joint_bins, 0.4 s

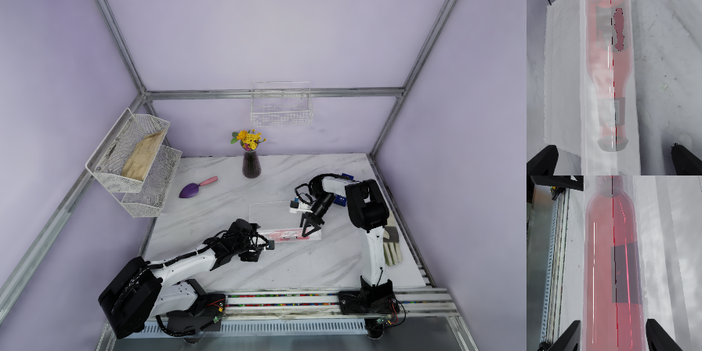R joints 16 129 87 -83 -45 -75, 255 -105 45, -58 57 -58, 72 2 -70, 54. L joints -43 68 25 -5 2 55, 215 86 65, 46 -51 -73, -84 0 -54, 93. Camera -146 61 888, 65 0 -76, -2 -100 -1

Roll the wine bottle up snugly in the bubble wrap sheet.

128 128 128 128 128 128 112 138 138 127 145 139 137 239
